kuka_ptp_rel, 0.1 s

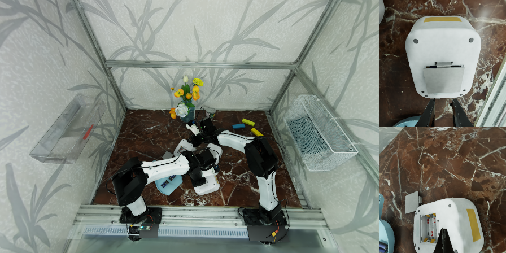R joints 36 121 86 -13 -26 4, 395 73 92, 23 71 -67, 72 -58 -37, 0. L joints -58 95 65 -49 4 14, 155 15 80, 1 -20 -98, -96 -27 4, 22. Camera -131 60 892, 62 1 -78, 1 -100 0

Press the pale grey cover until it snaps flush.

L: PTP_REL {A1 -0.08, A2 0.83, A3 -0.26, A4 1.17, A5 -0.03, A6 -0.08}
L: GRIP(21.7)
